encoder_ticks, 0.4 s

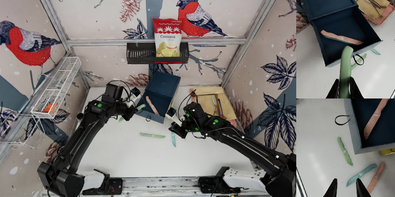R joints 41 70 60 -39 -11 -12, 238 -62 213, 36 57 -74, 83 -55 -2, 32. L joints -21 74 79 -54 19 20, 303 133 284, 46 -51 -73, -74 -67 0, 16. Camera -125 66 884, 64 0 -77, -1 -100 0
2517,2844,2735,1600,1928,1909,32,1812,2894,2952,1436,2264,2279,16

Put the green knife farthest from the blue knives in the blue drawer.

2513,2859,2601,1745,1855,1830,33,1792,3050,3102,1417,2337,2360,0
